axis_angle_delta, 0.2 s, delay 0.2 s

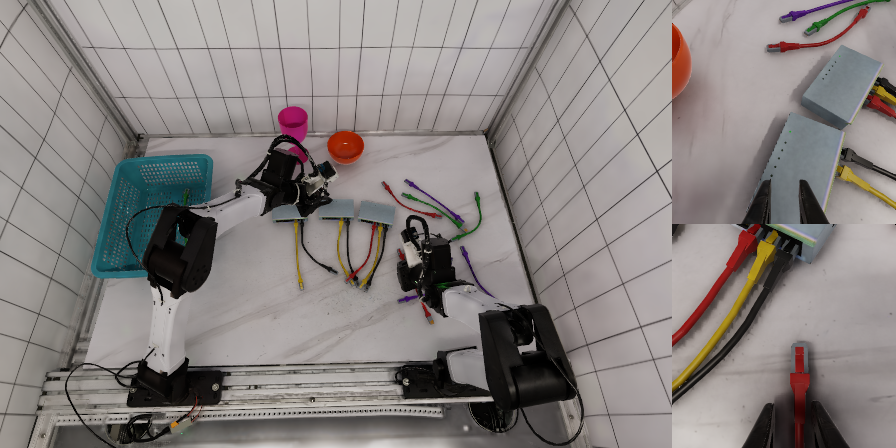R 286 -244 15, 60 21 -77, 32 -95 -1, 23. L 463 -39 69, 27 -72 -63, -93 -37 2, 16. Camera -81 -39 915, 48 -2 -88, -3 -100 1

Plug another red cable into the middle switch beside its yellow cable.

right position: 0.4 0.0 0.1; rotation: -0.11 -0.85 -0.52 0.9; gripper: 2.4
left position: -0.2 0.4 0.9; rotation: -0.01 -0.47 0.88 1.0; gripper: 1.6
